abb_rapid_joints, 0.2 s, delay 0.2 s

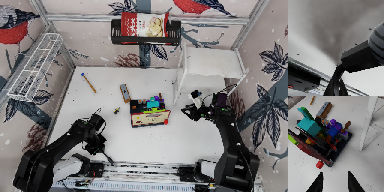R joints -11 74 51 -37 -49 -35, 305 -233 167, 44 68 -58, 69 -67 -27, 38. L joints -20 65 31 -62 16 -68, 95 222 39, -20 -20 -96, 76 -66 -2, 9. Camera -108 -19 932, 54 2 -84, 4 -100 0
T_ROB_R: MoveAbsJ [-10.7,74.3,50.7,-37.3,-48.6,-35.4], vmax, fine, tool0;
T_ROB_R: g_MoveTo 37.8;
T_ROB_L: MoveAbsJ [-19.8,64.9,30.7,-62.0,16.0,-68.0], vmax, fine, tool0;
T_ROB_L: g_MoveTo 9.0;

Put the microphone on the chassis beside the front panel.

T_ROB_R: g_MoveTo 38.8;
T_ROB_L: MoveAbsJ [-19.3,63.5,33.0,-64.8,15.8,-67.0], vmax, fine, tool0;
T_ROB_L: g_MoveTo 0.0;
